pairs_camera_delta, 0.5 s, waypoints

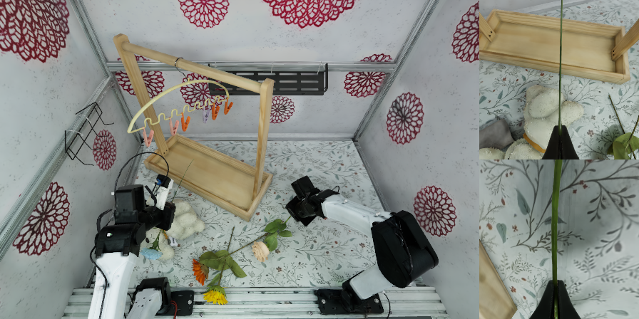R 214 216 918, -16 37 91, 64 75 -19, 4. L -219 149 732, 25 -9 97, 94 25 -22, 1. Camera 891, 0 -64 -77

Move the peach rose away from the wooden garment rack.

R: position x=+31 y=+14 z=-30 rotation rx=+0.0 ry=-3.4 rz=-4.3 grip=-4 | L: position x=+0 y=+0 z=+0 rotation rx=-0.1 ry=+0.0 rz=+0.0 grip=-1
